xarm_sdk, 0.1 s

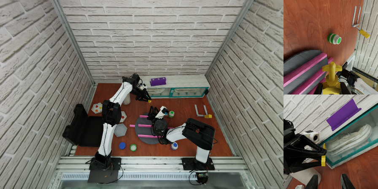R 332 -22 161, 100 8 1, 7 -79 -60, 31. L 408 12 164, -14 -76 -64, -4 -64 77, 23. Camera -117 65 879, 63 0 -78, 0 -100 0
right.set_servo_cartesian([331.6, -21.6, 161.0, -88.6, -52.9, -86.6])
right.set_gripper_position(298)
left.set_servo_cartesian([408.5, 11.9, 164.1, 129.8, 3.6, -7.7])
left.set_gripper_position(222)

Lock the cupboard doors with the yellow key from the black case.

right.set_servo_cartesian([331.6, -21.6, 161.0, -88.5, -52.8, -86.7])
right.set_gripper_position(295)
left.set_servo_cartesian([406.8, 2.4, 168.1, 127.8, 4.3, -6.2])
left.set_gripper_position(0)
